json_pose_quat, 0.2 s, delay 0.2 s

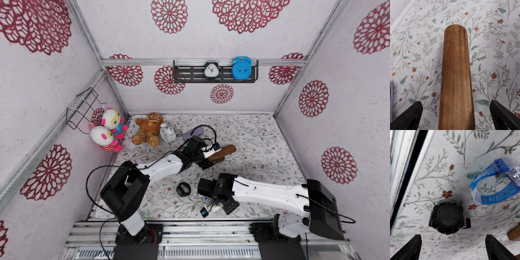R 125 -78 86, 17 -19 -97, 84 55 4, 75. L 340 -27 111, 43 -65 -63, -90 -35 -25, 81. Camera -58 59 799, 64 -1 -77, -1 -100 0
{"right": {"position": [0.125, -0.078, 0.086], "rotation": [0.120, 0.475, 0.871, -0.042], "gripper": 0.075}, "left": {"position": [0.340, -0.027, 0.111], "rotation": [0.139, 0.713, -0.554, 0.407], "gripper": 0.081}}

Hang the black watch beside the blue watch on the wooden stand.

{"right": {"position": [0.121, -0.085, 0.088], "rotation": [0.121, 0.467, 0.874, -0.065], "gripper": 0.074}, "left": {"gripper": 0.080}}
